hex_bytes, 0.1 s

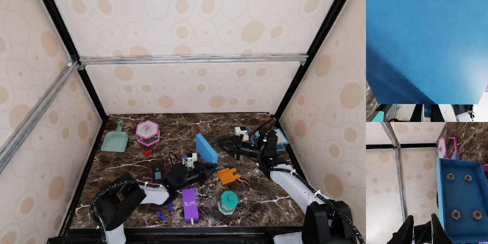R 156 648 466, -90 18 40, 15 98 -9, 24. L 132 727 396, 91 3 41, -4 -99 16, 8. Camera 907, -1 74 67, 100 1 0

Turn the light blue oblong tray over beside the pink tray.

7FB7F77F87FD8067FABF57FB8037FC800800800FFF
